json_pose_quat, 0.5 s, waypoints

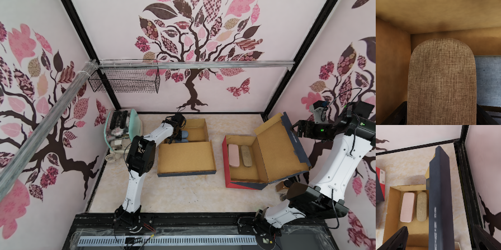R 322 -447 367, 65 7 -76, -4 -99 -12, 78. L 488 165 50, 40 19 -90, 6 -98 -18, 70. Camera -102 31 887, 64 2 -77, 4 -100 0
{"right": {"position": [0.322, -0.447, 0.367], "rotation": [0.052, -0.936, 0.039, -0.345], "gripper": 0.078}, "left": {"position": [0.488, 0.165, 0.050], "rotation": [0.095, -0.974, -0.009, -0.205], "gripper": 0.070}}

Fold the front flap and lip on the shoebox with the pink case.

{"right": {"position": [0.320, -0.446, 0.368], "rotation": [0.057, -0.936, 0.034, -0.345]}, "left": {"position": [0.490, 0.163, 0.053], "rotation": [0.087, -0.973, -0.006, -0.215], "gripper": 0.071}}
